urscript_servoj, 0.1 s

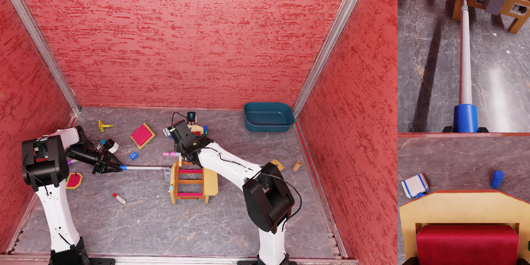R joints 41 110 86 -26 29 31, 432 -37 154, 76 0 -65, 0 -100 0, 70. L joints 15 134 94 -85 56 113, 355 252 54, -10 -88 -46, -96 -2 26, 18. Camera -117 -55 872, 63 -1 -78, 1 -100 2
servoj([0.7216, 1.9158, 1.5084, -0.4469, 0.5148, 0.5338]) # right
rq_move(55) # right
servoj([0.2611, 2.3369, 1.6373, -1.4836, 0.9755, 1.9724]) # left
rq_move(204) # left

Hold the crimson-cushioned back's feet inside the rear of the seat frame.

servoj([0.7282, 1.9089, 1.4769, -0.4619, 0.4844, 0.5441]) # right
rq_move(85) # right
rq_move(247) # left
